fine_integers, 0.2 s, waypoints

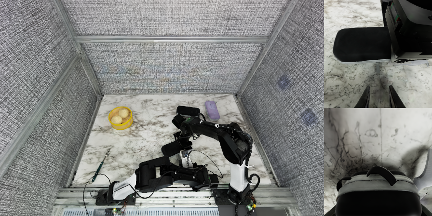R 278 -49 22, -7 15 -99, -92 -40 1, 81. L 170 -50 45, 77 23 -59, 30 -96 2, 26. Camera -123 68 887, 64 0 -77, 0 -100 0
27783,-4919,2177,-25462,16700,2237,8110,17004,-5016,4535,-26684,-4158,-13574,2638

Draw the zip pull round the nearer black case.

27772,-4924,2193,-25481,16621,2178,7271,19798,-4455,2513,-26557,-4128,-13480,2544
